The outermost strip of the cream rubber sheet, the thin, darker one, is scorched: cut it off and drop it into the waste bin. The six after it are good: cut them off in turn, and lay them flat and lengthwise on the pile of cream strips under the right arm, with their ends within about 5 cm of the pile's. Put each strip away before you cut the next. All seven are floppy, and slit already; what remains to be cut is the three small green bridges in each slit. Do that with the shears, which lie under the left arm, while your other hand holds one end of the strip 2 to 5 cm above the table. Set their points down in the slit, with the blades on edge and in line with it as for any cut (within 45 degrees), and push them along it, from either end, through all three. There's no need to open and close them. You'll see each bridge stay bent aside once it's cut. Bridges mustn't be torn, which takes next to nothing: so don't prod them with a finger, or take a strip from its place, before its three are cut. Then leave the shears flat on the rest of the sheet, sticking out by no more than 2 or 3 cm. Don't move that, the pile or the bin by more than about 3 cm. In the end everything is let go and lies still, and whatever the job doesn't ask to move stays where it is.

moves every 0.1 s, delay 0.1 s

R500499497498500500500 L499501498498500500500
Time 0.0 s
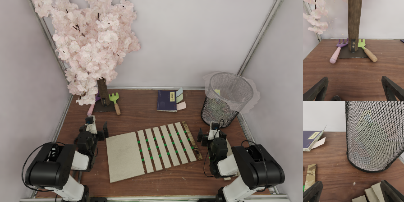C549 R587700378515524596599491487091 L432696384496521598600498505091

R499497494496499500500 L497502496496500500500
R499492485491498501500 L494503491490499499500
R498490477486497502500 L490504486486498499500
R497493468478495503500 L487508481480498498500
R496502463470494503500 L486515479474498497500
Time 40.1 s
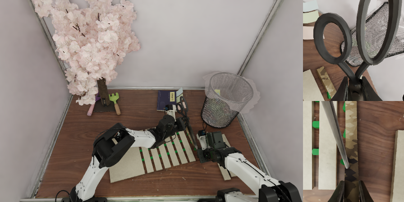C549 R573714350489590543597500525021 L555692390574522563552422466023

R499496505 L501514497498502503490
R499496505 L501513497498502503490
R499496505 L501513497498502503490
R499496505 L501513497498502503490
R499496505 L501513497498502503490
R499496505 L501512497498502503490
R499496505 L501512497498502503490
R499497505 L500512498498501503490
R499497505 L500512498498501503490
R499497505 L500511498498501503490
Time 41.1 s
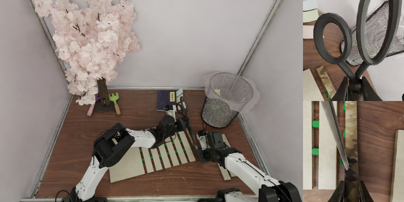C549 R573714350489590543597500525021 L555692390575523563552421466023

R499497505 L500512498498501503490
R499497505 L500511498498501503490
R499497505 L500511498498501503490
R499497505 L500511498498501503490
R499497505 L500510498498501503490
R499496505 L500510499
R499496505 L499509499
R500496505 L499508499
R500496505 L500508499
R500496505 L500508499
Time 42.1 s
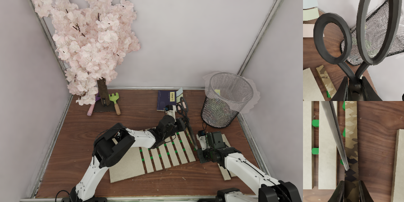C549 R573715350489590543597500525021 L555693390575523562552421467023

R500495505 L500507499
R500495506 L500507499
R500496505 L500507499
R500496505 L500506499
R499496505 L500506499
R499496505 L499506499
R499496505 L499506499
R500496505 L499506499
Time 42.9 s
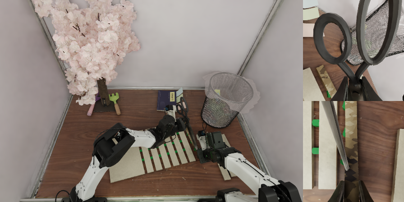C549 R572715350489590543597500525021 L555693390575524562552421467023

R499496505 L499506499
R499496505 L499506499
R499496505 L499504499
R500496505 L498502499
R500496505 L497498501
R499496505 L496494502500501501490
R499496505 L496490508499503498490
R500496505 L495486514498504495490
R501496505 L495487523496507491490
R502497504 L496489530494508486490
R503499501 L496492533492509484490
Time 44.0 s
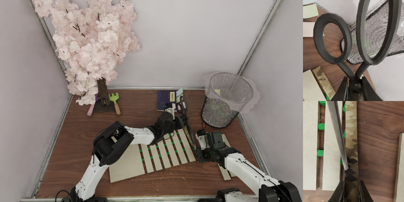C549 R571713351486588545596501527021 L555694394581525554547417468023

R504501498 L495492532493507485490
R504502497498501498490 L494486527497504487490
R504502496498501498490 L493481524500502488490
R503503496497501498490 L495477523503501488490
R502503496497501499490 L499473517505500489490
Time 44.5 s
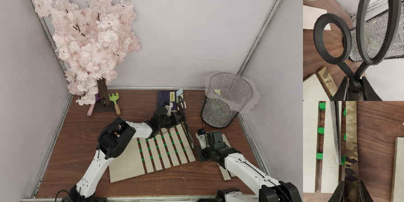C549 R572712353488587548597498526021 L554703399588526541537410478023

R500506492495501500490 L501467512507498488490
R503529471485500499490 L501449515512495487490
R504542460479499498490 L501449514513495488490
R504540461479499498490 L501451513512494488490
R503531466482499498490 L501452511512494488490
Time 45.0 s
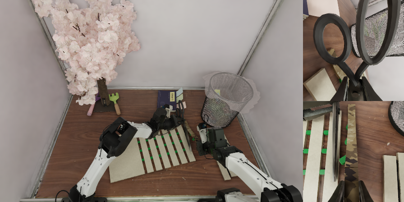C549 R571708357488582556597497524021 L554708398589529536537409483023

R502520475486499499490 L501454509511493489490
R501512482491499499490 L502453510512493489490
R500509486493499500490 L502452511513494489490
R500506490495499500490 L502451512514494489490
R500503494497499500490 L502450513514493489490
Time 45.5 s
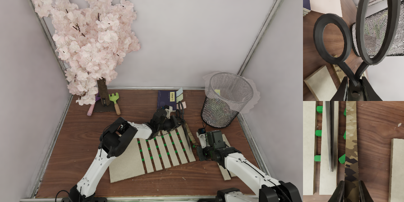C549 R572713352489588547597499525021 L554709397589530535537408485023

R500501498 L502450513514493489490
L502450513514493490490
L501451513513493490490
L501452513513494490490
L501453514512494490490
